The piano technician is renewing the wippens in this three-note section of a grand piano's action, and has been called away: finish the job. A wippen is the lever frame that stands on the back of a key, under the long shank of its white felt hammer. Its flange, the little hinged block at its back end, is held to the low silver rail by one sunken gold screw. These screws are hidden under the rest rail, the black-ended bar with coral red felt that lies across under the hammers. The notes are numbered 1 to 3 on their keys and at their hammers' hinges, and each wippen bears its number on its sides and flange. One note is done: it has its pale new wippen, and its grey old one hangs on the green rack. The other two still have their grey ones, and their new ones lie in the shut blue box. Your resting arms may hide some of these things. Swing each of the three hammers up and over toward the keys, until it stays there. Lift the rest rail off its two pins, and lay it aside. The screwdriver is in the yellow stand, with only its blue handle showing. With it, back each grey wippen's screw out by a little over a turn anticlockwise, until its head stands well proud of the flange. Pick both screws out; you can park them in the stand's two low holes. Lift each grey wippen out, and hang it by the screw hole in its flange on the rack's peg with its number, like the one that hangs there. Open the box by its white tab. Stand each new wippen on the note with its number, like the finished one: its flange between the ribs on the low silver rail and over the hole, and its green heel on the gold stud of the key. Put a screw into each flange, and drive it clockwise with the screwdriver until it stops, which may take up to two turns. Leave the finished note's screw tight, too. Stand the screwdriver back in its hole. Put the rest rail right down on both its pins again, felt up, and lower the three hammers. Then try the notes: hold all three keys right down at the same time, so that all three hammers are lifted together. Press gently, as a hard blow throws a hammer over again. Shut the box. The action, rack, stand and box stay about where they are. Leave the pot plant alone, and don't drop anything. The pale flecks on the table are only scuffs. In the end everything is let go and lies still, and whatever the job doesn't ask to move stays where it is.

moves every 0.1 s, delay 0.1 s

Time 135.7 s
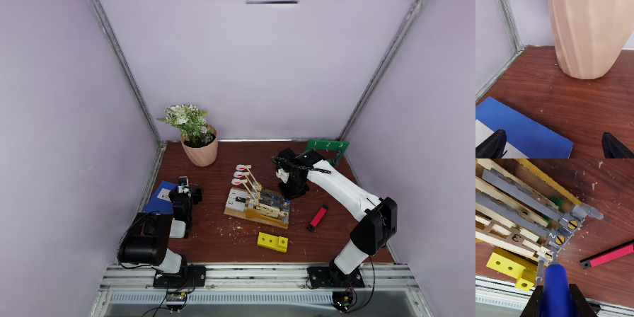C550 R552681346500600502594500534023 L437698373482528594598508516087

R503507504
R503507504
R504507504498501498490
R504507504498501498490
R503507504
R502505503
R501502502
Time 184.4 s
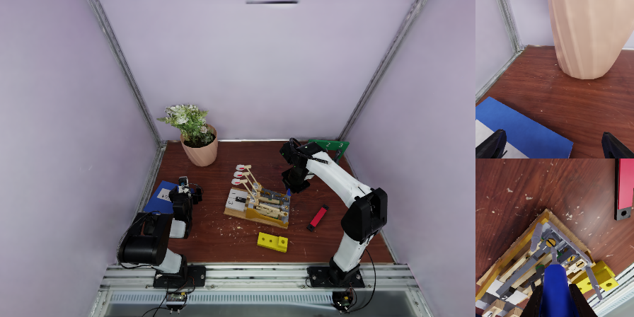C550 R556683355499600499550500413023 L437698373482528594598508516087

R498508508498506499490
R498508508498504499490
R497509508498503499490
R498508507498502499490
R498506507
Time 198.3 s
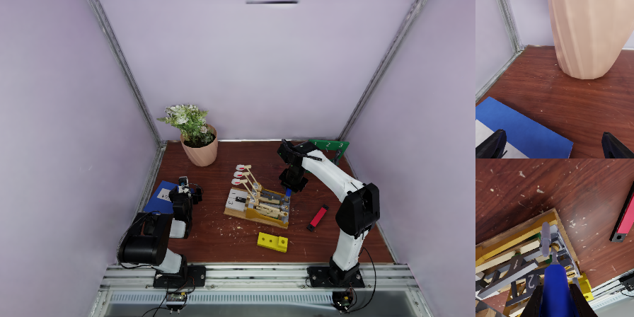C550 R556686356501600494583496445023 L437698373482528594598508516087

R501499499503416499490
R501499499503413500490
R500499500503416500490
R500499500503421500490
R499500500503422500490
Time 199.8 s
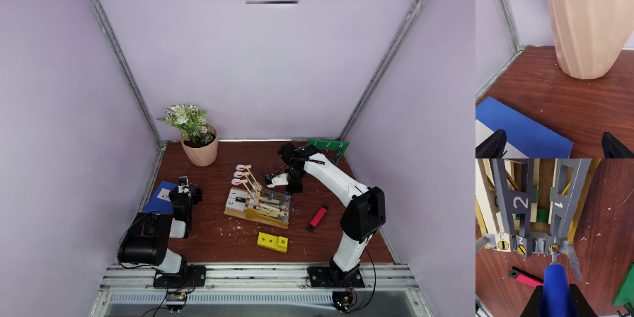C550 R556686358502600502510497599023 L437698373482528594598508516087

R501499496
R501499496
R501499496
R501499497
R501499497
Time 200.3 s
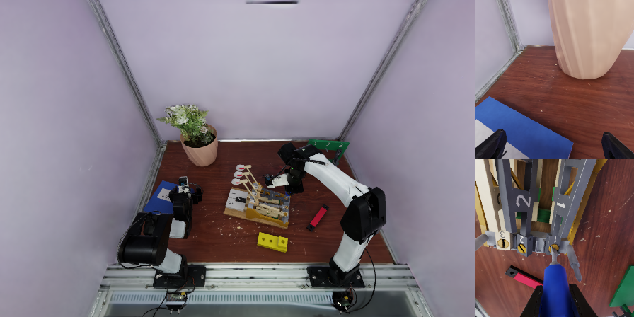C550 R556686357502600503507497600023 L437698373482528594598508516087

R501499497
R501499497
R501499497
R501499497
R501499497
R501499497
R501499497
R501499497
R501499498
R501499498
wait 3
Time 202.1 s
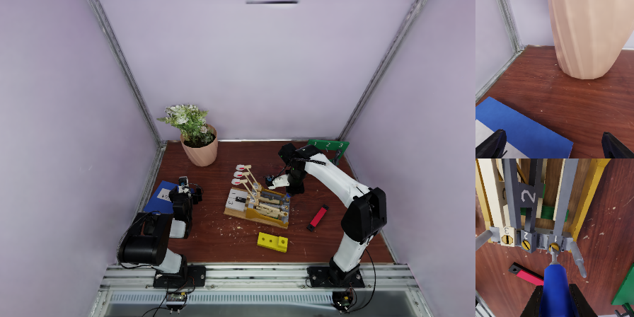C550 R557686356503600501507499600023 L437698373482528594598508516087

R498500503501503500490
R497500503501505501490
R497500503502505501490
R496499503502503501490
R496499503
R496499503
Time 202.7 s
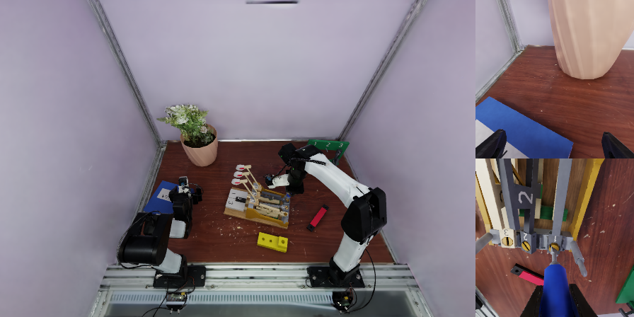C550 R557686356503600501512499599023 L437698373482528594598508516087

R496498503
R496497503
R496496503
R496495503503499501490
R496494503503499502490
R497492503504499502490
R497486502506499503490
R498481501507499504490
R498482501507499504490
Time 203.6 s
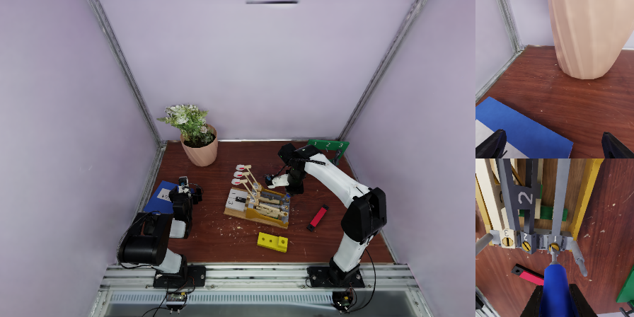C550 R557686356503600501512498599023 L437698373482528594598508516087

R498484502506499504490
R497489503505499503490
R496492504505499503490
R496492505505499503490
R496492505505499503490
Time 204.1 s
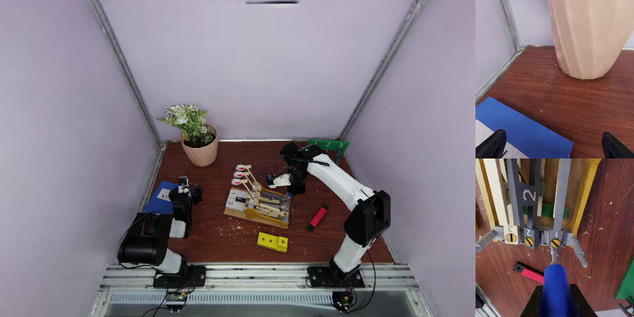C550 R557683355502600503512497599023 L437698373482528594598508516087

R496492505505499503490
R496494505504499502490
R496497504503499502490
R497499503
R498499502
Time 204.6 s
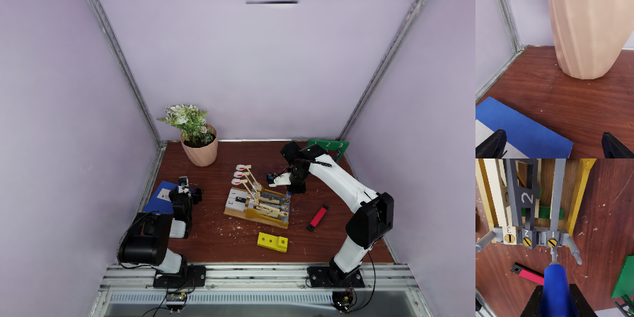C550 R557681356501600507512493599023 L437698373482528594598508516087

hold
hold
hold
R501495476503487501490
R503491452505475502490
R504490432507463503490
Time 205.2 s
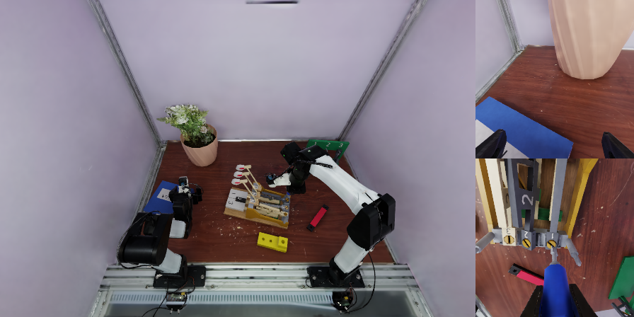C550 R557681353499600509507491599023 L437698373482528594598508516087

R503490429509457503490
R498500437510453503490
R493509443510451501490
R486516450510451501490
R480519455511451501490
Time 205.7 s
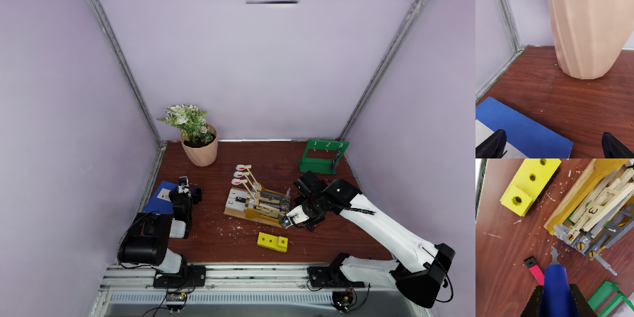C550 R557677323486597519454477586023 L437698373482528594598508516087

R477525465507458499490
R476529474504464496490
R483525487501478494490
R490519495499489494490
R496512501499496495490
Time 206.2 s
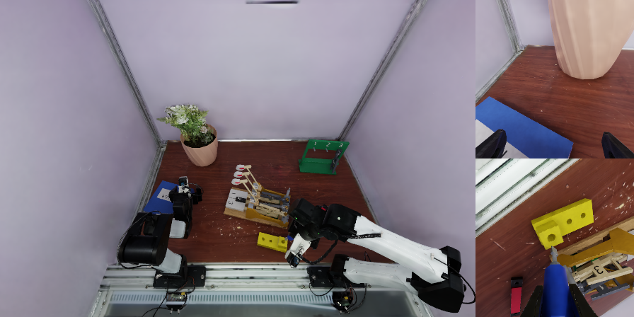C550 R550685309479596516418474551023 L437698373482528594598508516087

R498510502499498496490
R499509502499499496490
R500508502499499497490
R500508501499500497490
R500507501499500497490
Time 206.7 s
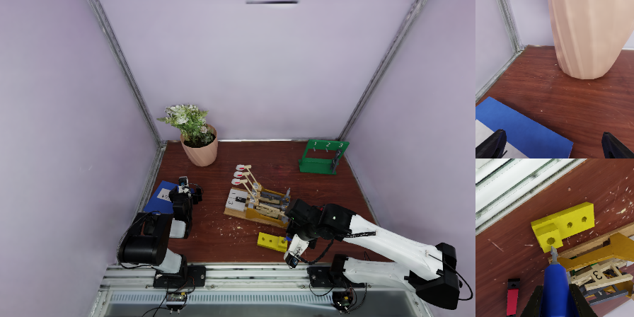C550 R549686309480597515417475549023 L437698373482528594598508516087

R501507501499500497490
R501507501499500497490
R501505500
R501502501
hold
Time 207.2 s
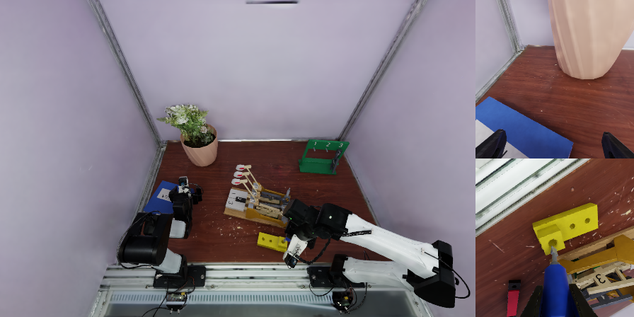C550 R549688309482597514416477549023 L437698373482528594598508516087

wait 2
R500501500
R499502500499500498490
R497503500
R497504499498499498490
R496503500498499498490
R496503501498500497490
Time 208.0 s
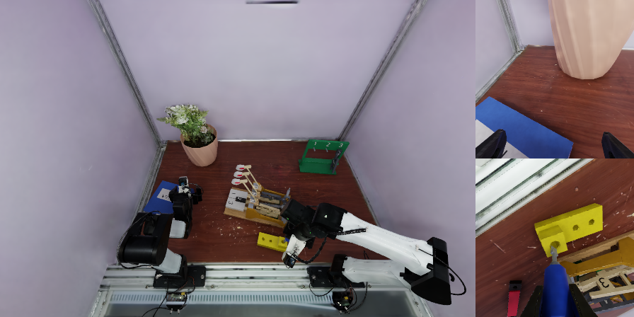C550 R549690309485598512415481549023 L437698373482528594598508516087

R495504501498500497490
R495504501498500497490
R494503502498500497490
R494504502497500496490
R495501502498500497490
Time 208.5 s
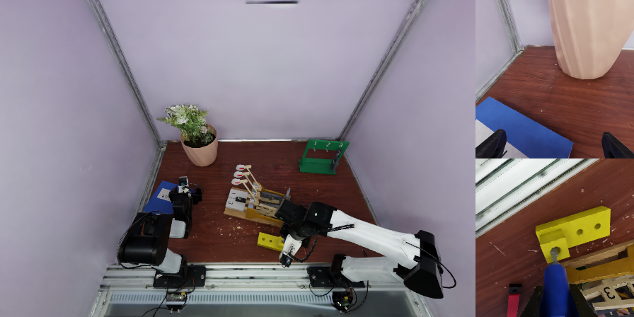C550 R548694310491599509414487549023 L437698373482528594598508516087

R497498501
R498494500
R498493500
R498493500
R498493500
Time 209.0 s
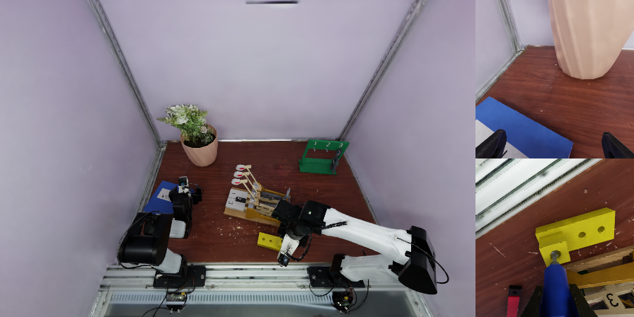C550 R547695310493599508413490549023 L437698373482528594598508516087

R499495500
R500497500
hold
hold
R498506501497500497490
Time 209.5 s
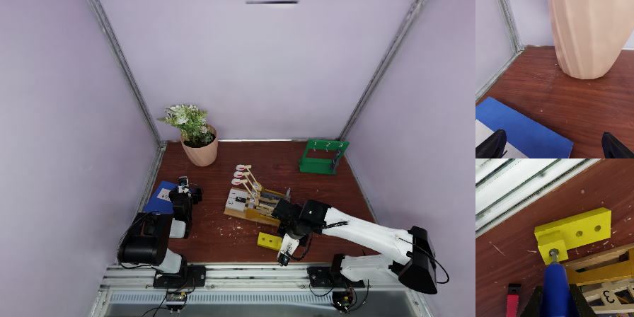C550 R547694310493599508413490549023 L437698373482528594598508516087

R495513502495500493490
R494519503494500491490
R494522503493500490490
R495517502495500493490
R495513502496500495490
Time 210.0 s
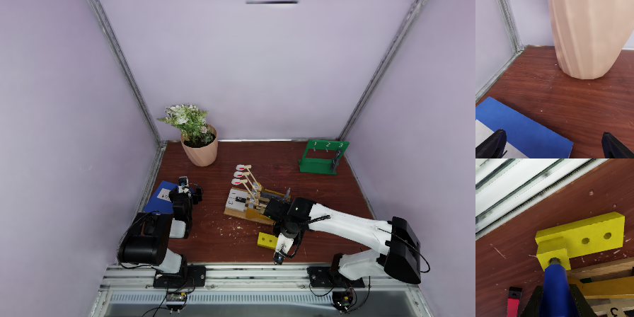C550 R545699311503600501413502549023 L437698373482528594598508516087

R497508501498500497490
R497505501
R498503500499500500518
R498504500499500500518
R498504500499500500514
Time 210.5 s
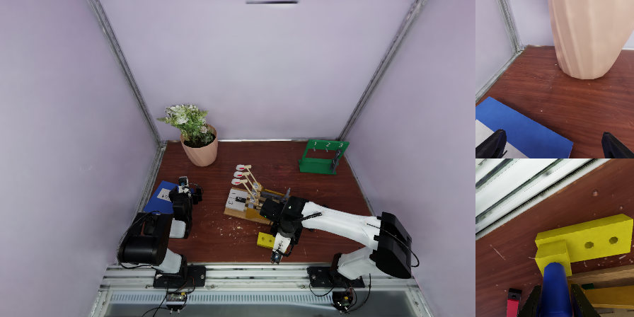C550 R545701312506600500413506549032 L437698373482528594598508516087

R499504500
R499503499
R500502499
R504484498498502498500
R508467496497503496500
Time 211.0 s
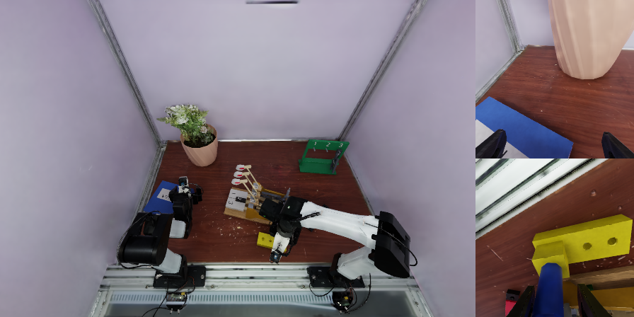C550 R544701312506600500413506549039 L437698373482528594598508516087

R505463504498514498500
R505469511499525499500
R506482519500540499500
R507490526500551499500
R507495527500554500500
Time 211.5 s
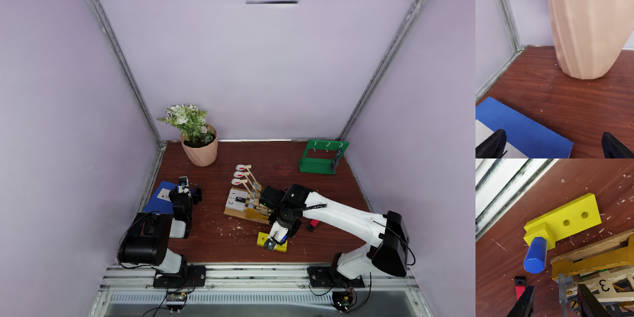C550 R542689318503600501427502568039 L437698373482528594598508516087

R507496526500554500500
R507497526501555501500
R507498527501556502500
R508500529501557502500
R507501532501557503500
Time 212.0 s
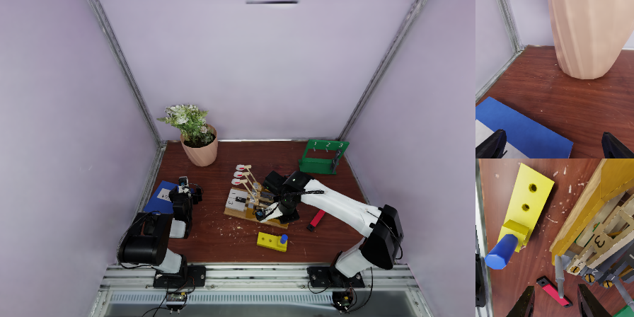C550 R545688329502600500484500599039 L437698373482528594598508516087

R507503533502557504491
R507504534502558504491
R508505534503557505486
R508505535503556505491
R510507536504557505492
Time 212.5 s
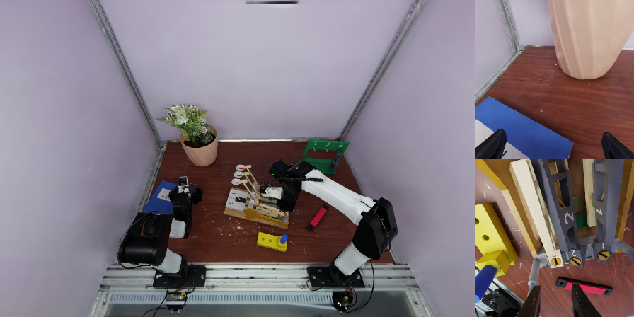C550 R549690341501600501551499586025 L437698373482528594598508516087

R511508538504558506500
R513511538504558506500
R514513538503556506500
R511514527502544504500
R508514517501532502500
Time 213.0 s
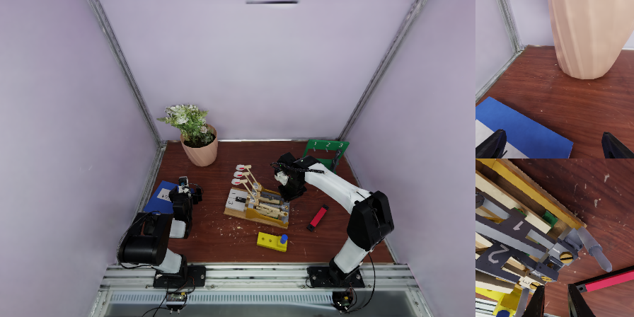C550 R555695353498600503594501535020 L437698373482528594598508516087

R504509509501519501500
R502506505501511501500
R503506502500507500500
R503506501500504500500
R503506501500503499500
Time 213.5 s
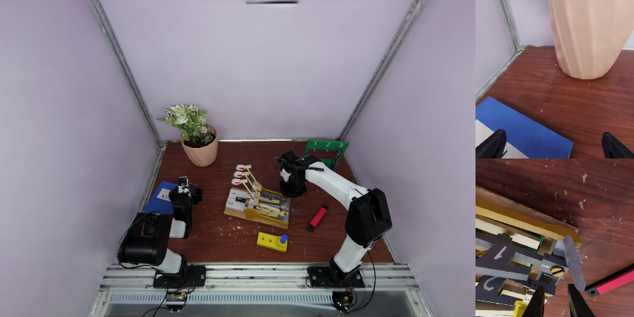C550 R556696356497600505599502516020 L437698373482528594598508516087

R503506501
R502505500
R502503501
R502501501
R501500501
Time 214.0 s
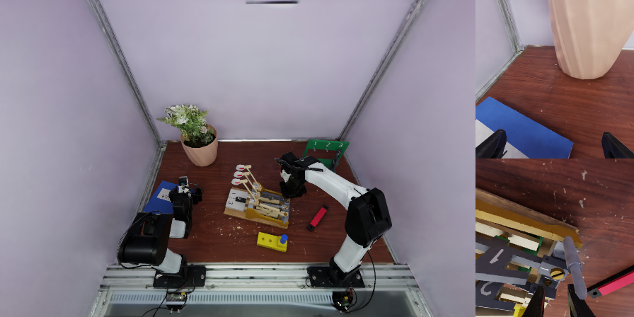C550 R556697356497600504599502514020 L437698373482528594598508516087

hold
R502502501499511500500
R502504501498522501500
R502506501497531501500
R501507501497536501500
R500508501497527500500
